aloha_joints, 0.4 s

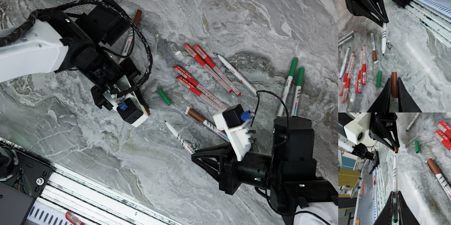R joints 27 87 32 -9 -56 -5, 178 -60 75, -16 85 -50, 64 -30 -71, 9. L joints -21 99 50 -35 47 97, 223 88 57, -20 -70 -69, -88 44 -19, 13. Camera 145 -10 746, 13 6 -99, 41 -91 0
[-0.364, 1.726, 0.872, -0.615, 0.813, 1.701, 0.14, 0.468, 1.522, 0.559, -0.158, -0.976, -0.095, 0.10]

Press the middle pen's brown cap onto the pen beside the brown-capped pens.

[-0.387, 1.697, 0.864, -0.515, 0.892, 1.632, 0.00, 0.468, 1.522, 0.559, -0.158, -0.975, -0.095, 0.00]
